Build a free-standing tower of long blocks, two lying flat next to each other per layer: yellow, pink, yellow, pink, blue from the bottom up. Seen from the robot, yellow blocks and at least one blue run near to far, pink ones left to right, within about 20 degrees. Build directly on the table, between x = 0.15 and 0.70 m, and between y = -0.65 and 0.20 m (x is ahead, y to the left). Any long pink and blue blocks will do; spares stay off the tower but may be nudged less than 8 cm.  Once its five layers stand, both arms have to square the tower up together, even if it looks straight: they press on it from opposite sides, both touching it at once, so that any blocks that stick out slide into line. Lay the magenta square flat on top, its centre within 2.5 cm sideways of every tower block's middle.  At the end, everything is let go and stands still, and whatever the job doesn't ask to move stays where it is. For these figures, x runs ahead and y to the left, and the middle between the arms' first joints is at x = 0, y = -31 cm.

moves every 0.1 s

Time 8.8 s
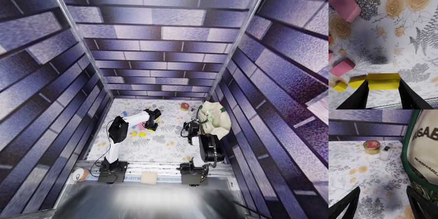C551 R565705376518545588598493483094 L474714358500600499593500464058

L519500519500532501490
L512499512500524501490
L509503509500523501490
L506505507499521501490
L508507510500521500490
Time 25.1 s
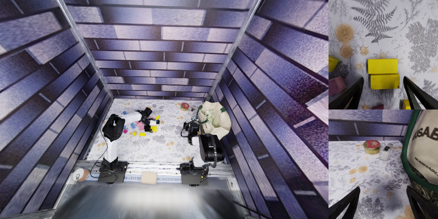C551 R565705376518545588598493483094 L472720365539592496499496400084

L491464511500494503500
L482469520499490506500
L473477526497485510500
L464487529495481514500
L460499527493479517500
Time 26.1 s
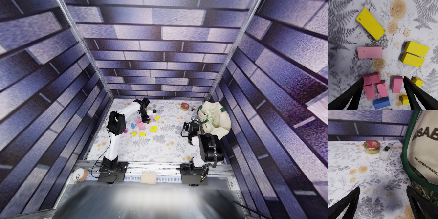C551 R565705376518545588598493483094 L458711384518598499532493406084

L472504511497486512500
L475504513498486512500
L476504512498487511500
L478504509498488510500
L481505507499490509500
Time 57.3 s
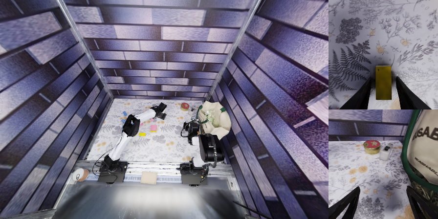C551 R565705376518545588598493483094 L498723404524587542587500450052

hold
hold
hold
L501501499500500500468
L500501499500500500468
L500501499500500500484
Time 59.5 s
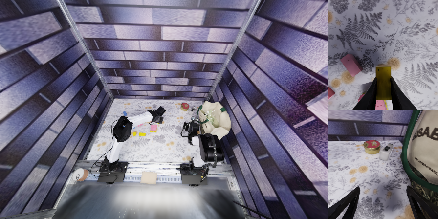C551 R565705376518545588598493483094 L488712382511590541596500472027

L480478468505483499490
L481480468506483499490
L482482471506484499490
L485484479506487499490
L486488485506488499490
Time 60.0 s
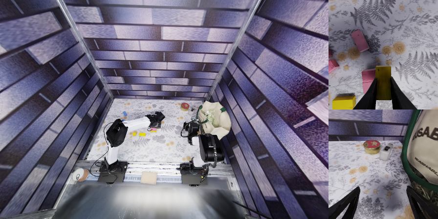C551 R565705376518545588598493483094 L483711370504590544599501488027

L487492488506488499490
L487494488505489499490
L490492491505492500490
L493491496505495499490
L494491500505497499490
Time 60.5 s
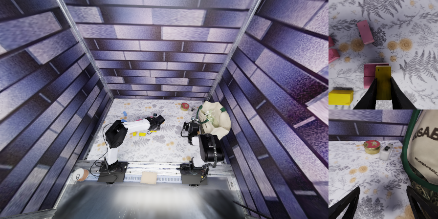C551 R565705376518545588598493483094 L481713366500589546600501498027

L495493500504498500490
L495494500504499500490
L495496500504499501490
L494499499503499501490
L494497499503499501490
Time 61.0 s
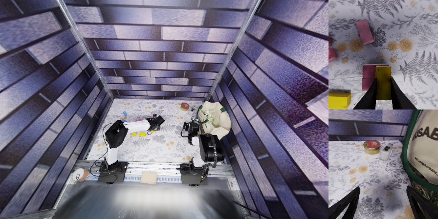C551 R565705376518545588598493483094 L481715367501588547600499499027

L494496499503499502490
L494495498502499502490
L494495498502499502490
L494495498
L494495498502500502490
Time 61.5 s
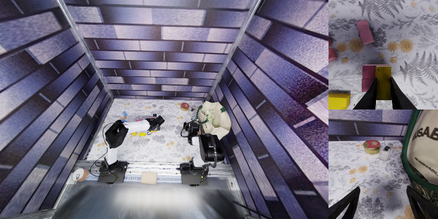C551 R565705376518545588598493483094 L481715367501588548600499499027

L494495498
L496494498
L498494499
L500495500
L500497499
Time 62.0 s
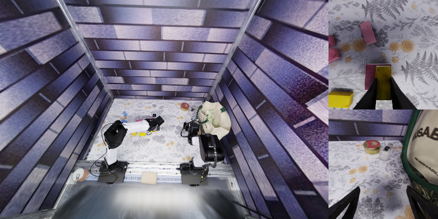C551 R565705376518545588598493483094 L479714367500587549600500500027

hold
hold
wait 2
L500504499499500501505
L502507498
L502506499500500500528
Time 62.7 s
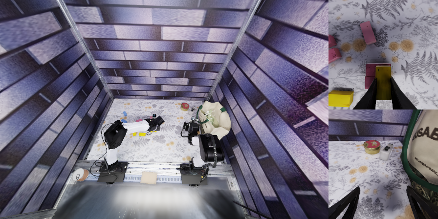C551 R565705376518545588598493483094 L480714366500587549600500499032

L502505499500500500527
L501504500500500500516
L501502502
L502493502
L502484502
L502474502
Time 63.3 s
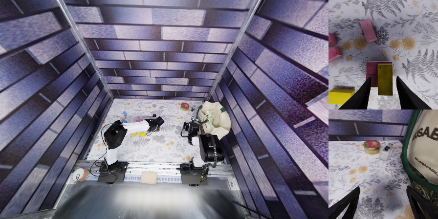C551 R565705376518545588598493483094 L479713365499588548600502499053

L504463504
L494463499496500499527
L482469491491501500527
L470484483485503501514
L462495479482503502500
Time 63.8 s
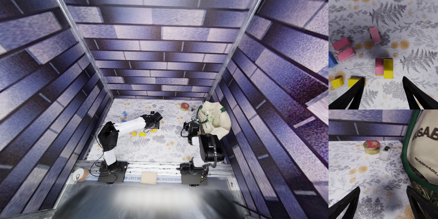C551 R565705376518545588598493483094 L474700363500590544600501498080

L460506477480504502500
L460515472479505502500
L463521471478506501500
L467521473479506500500
L479515481485505499500
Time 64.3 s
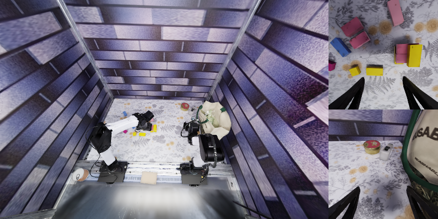C551 R565705376518545588598493483094 L458705356497597523600504495080

L485515484487505498500
L488515486488505498500
L488516487488504498500
L489515490489503498500
L494511492492502498500
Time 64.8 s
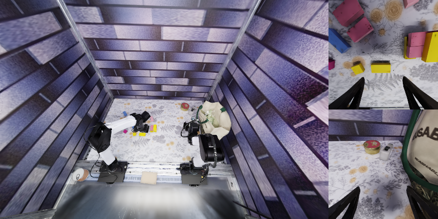C551 R565705376518545588598493483094 L452709352498599513600503491080

L497512493492502498500
L498513494492501498500
L498515494491501499500
L497517494490501499500
L497519494489501500500
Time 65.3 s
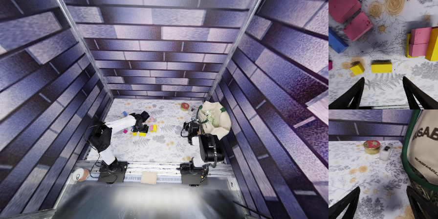C551 R565705376518545588598493483094 L452711351500600509599501489080

L496520493489501500500
L498516494490501500500
L499512495492501499500
L500510496493500499500
L500509497494500499500
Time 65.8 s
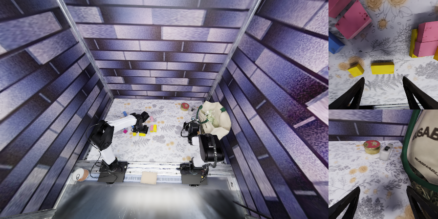C551 R565705376518545588598493483094 L451713350500600504599501488080

L500509497495499499500
L500509497495499500500
L500507498496499500500
L500504498
hold
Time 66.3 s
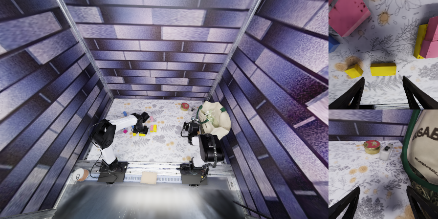C551 R565705376518545588598493483094 L450716349499600500599501489080

L501498501
L501498502
L501498502
L501498502
hold
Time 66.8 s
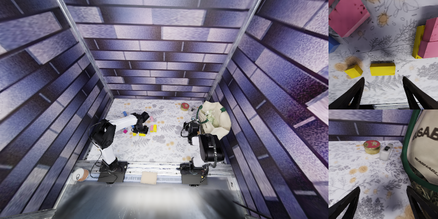C551 R565705376518545588598493483094 L451715350499600500599501489080

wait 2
L500506500500499500500
L500511500500497500500
L500515500500496500500
L499514500500496500500
L498514498499497500500
L498514498
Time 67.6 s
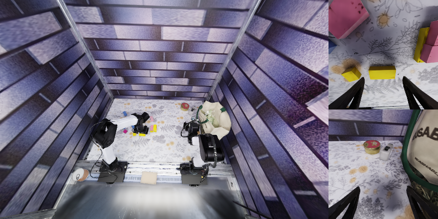C551 R565705376518545588598493483094 L451718350500600500600500490080

L498515498
L498515497
L499514497
L499514498
L499512498
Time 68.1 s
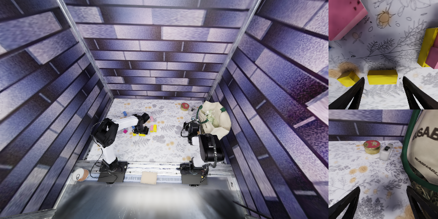C551 R565705376518545588598493483094 L451721351500600500600500490080

L498510497
L498507497
L498507497
L498506496
L498506496
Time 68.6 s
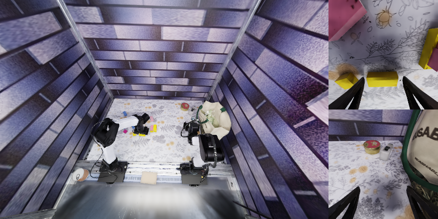C551 R565705376518545588598493483094 L451722350500600500600500491080

L498505497
L499503499
hold
hold
hold
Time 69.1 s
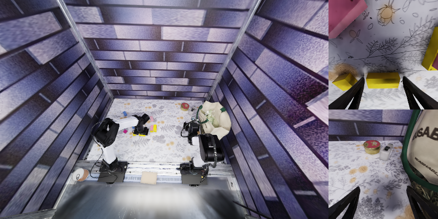C551 R565705376518545588598493483094 L450723350500600500600500492080

hold
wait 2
L500500499500500500470
L500500499500500500470
L500500499500500500484
L500500500500500500493
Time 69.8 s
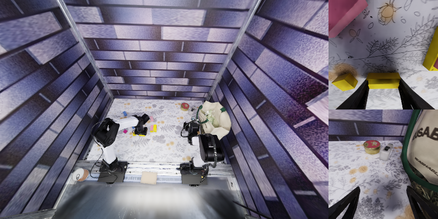C551 R565705376518545588598493483094 L450723350499600499600500492058

L500500500500500500493
L500500500500500500493
L500490500500500500460
L500480500
L500469500
L501459501
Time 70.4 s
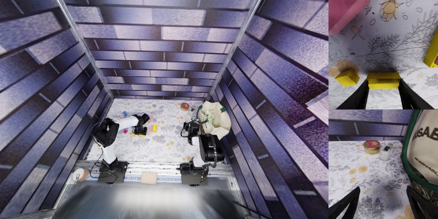C551 R565705376518545588598493483094 L450720349498600497600502492058

L506459506502507499490
L508464507502513498490
L510473507502521499490
L510478506501526500490
L512480507500529500490
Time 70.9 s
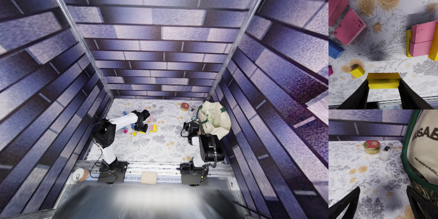C551 R565705376518545588598493483094 L452711353500600500597500477058

L514482508500531500490
L514485507500532500490
L513486506499532501490
L514486506499533501490
L515486508500533500490
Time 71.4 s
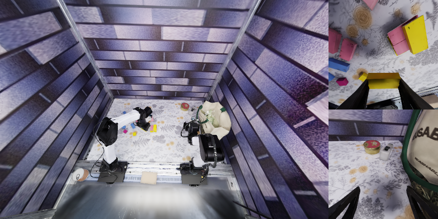C551 R565705376518545588598493483094 L457706356500600500584500446058

L515487507500533500490
L514487507500533500490
L515487507500533500490
L516488507500533500490
L516489507500533501490
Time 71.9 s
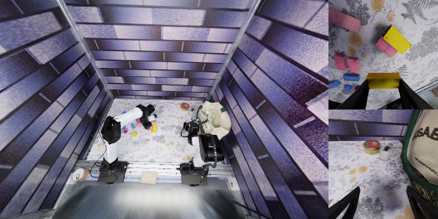C551 R565705376518545588598493483094 L461703360500600500560500420058

L516490508499533501490
L516492508499533501490
L515494508500533501490
L514498506500533500490
L514502505500533500490
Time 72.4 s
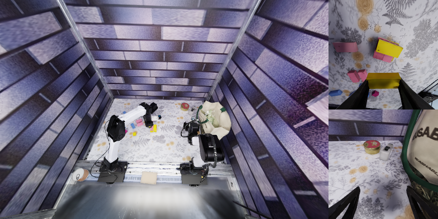C551 R565705376518545588598493483094 L466703364500600499528499404058

L511507504500531500490
L510510503500529500490
L508512502501522500490
L508514502501515499490
L506513501501509499490
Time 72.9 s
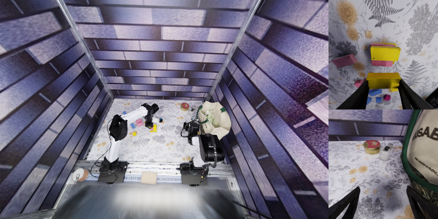C551 R565705376518545588598493483094 L467707365499600498505498400058

L506513501501506499490
L506511501501505499490
L507509501501504499490
L508509501501504499490
L509509500501504500490
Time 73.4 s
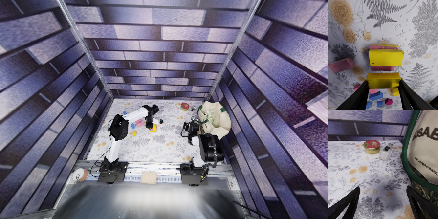C551 R565705376518545588598493483094 L468711366499600499503499400058

L509509499500504500490
L510508499500504500490
L508505499500503500490
L507502500
L506499501501503499490
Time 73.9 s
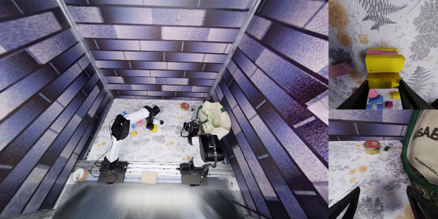C551 R565705376518545588598493483094 L469714365498600498502498400058

L506499501501503499490
L506499501501502499490
L506499501
L505499501
L504498501
L503498502
L502498502
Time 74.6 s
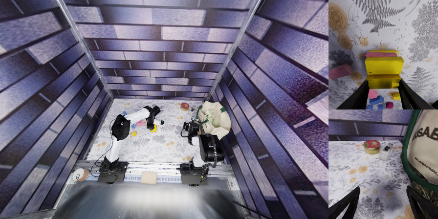C551 R565705376518545588598493483094 L470714365499600498500498400058

L501498501
hold
hold
L502502500500500500504
L504504499
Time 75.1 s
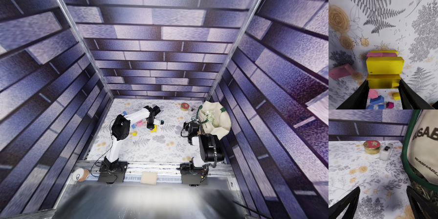C551 R565705376518545588598493483094 L470714365499600499500499400058

L504504499
L503503499
L501501500500499500527
L500500501501499500527
L500499501501499500516
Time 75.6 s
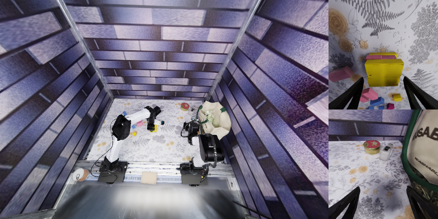C551 R565705376518545588598493483094 L471714365499600499499499400084

L500498501
L499490500
L499481500
L499471499
L497465497
